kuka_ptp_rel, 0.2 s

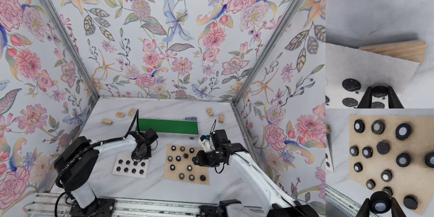R joints 9 71 45 -52 -25 8, 213 -195 102, 11 46 -88, 11 -89 -45, 29. L joints -42 105 63 -45 -4 -52, 252 101 25, 10 2 -99, 18 -98 0, 24. Camera -44 -36 809, 65 4 -76, 6 -100 -1

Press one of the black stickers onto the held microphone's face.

R: PTP_REL {A1 0.53, A2 -0.30, A3 0.55, A4 1.61, A5 -4.89, A6 2.87}
R: GRIP(22.5)
L: PTP_REL {A1 -0.01, A2 -0.01, A3 -0.03, A4 0.06, A5 0.00, A6 -0.02}
L: GRIP(20.1)
